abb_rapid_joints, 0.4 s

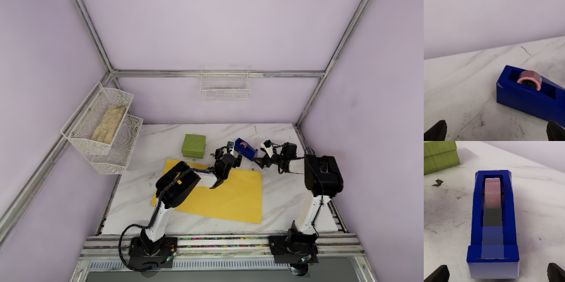R joints -6 114 53 23 -49 -30, 453 -225 54, 59 69 -42, 75 -66 -1, 92. L joints -47 122 67 38 -28 -7, 439 -56 104, 91 -30 -27, -32 -95 -1, 92. Camera -122 60 885, 63 -1 -78, -1 -100 1
T_ROB_R: MoveAbsJ [-6.0,114.1,52.5,23.2,-48.7,-30.2], vmax, fine, tool0;
T_ROB_R: g_MoveTo 92.4;
T_ROB_L: MoveAbsJ [-46.8,122.5,67.1,38.1,-27.9,-7.4], vmax, fine, tool0;
T_ROB_L: g_MoveTo 92.4;

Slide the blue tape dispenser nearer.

T_ROB_R: MoveAbsJ [-3.8,115.8,54.3,24.5,-47.1,-28.1], vmax, fine, tool0;
